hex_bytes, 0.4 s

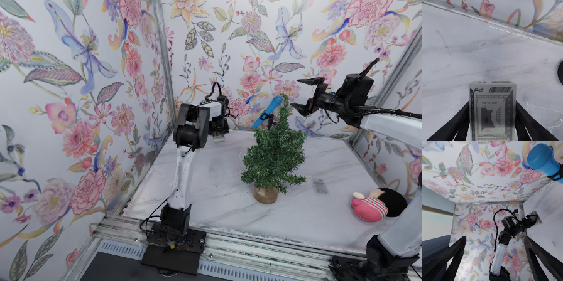R 343 261 674, -64 2 77, 0 100 -3, 93. L 37 539 796, 4 87 49, 99 -8 7, 63. Camera 653, 0 59 80, 100 0 0

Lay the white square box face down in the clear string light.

80080080080080080000071576A9D6802717904C31
